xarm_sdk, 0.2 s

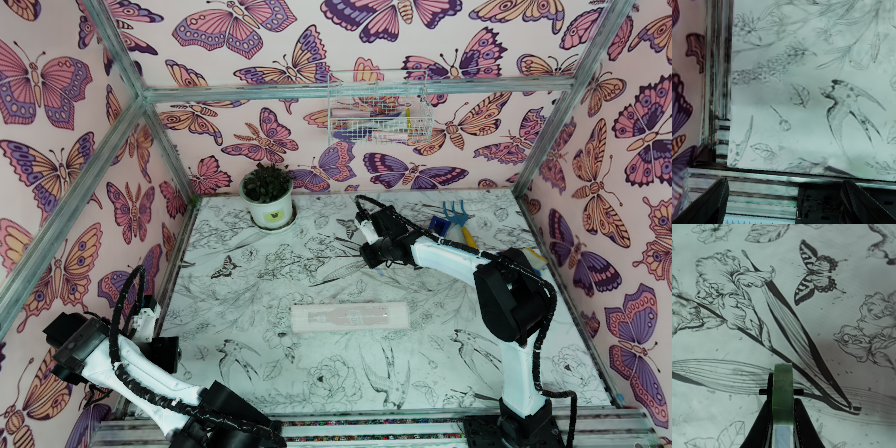R 448 -21 73, 50 32 -80, 54 -84 0, 12. L 129 446 166, 33 3 -94, 8 -100 0, 79. Camera -121 65 889, 64 0 -77, -2 -100 -2
right.set_servo_cartesian([447.8, -21.2, 73.4, -179.7, -36.7, 32.4])
right.set_gripper_position(116)
left.set_servo_cartesian([129.4, 446.2, 166.1, -179.8, -19.2, 4.7])
left.set_gripper_position(740)

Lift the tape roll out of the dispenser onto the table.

right.set_servo_cartesian([444.9, -19.3, 46.0, -179.5, -36.1, 32.3])
right.set_gripper_position(73)
left.set_servo_cartesian([129.6, 446.5, 166.2, -179.7, -19.2, 4.7])
left.set_gripper_position(747)
